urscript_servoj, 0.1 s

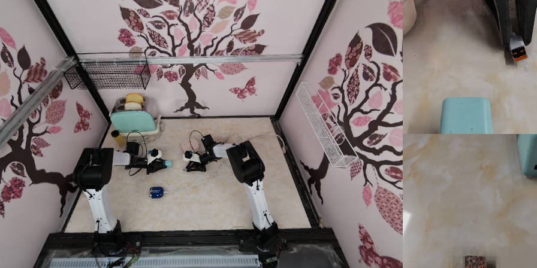R joints 26 131 83 -24 -56 -62, 348 18 14, -20 82 -54, 98 18 -10, 12. L joints 0 119 58 -8 64 66, 371 151 24, 15 -90 -42, -99 -17 2, 26. Camera -123 -56 869, 64 0 -77, -2 -100 -1
servoj([0.4485, 2.2831, 1.4402, -0.4194, -0.9705, -1.0858]) # right
rq_move(220) # right
servoj([0.0013, 2.0854, 1.0182, -0.1376, 1.1233, 1.1450]) # left
rq_move(182) # left

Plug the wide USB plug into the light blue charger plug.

servoj([0.4566, 2.0881, 1.2043, -0.1893, -0.8507, -1.0031]) # right
rq_move(255) # right
servoj([-0.0793, 2.0114, 0.9869, -0.1705, 1.1291, 1.1582]) # left
rq_move(255) # left
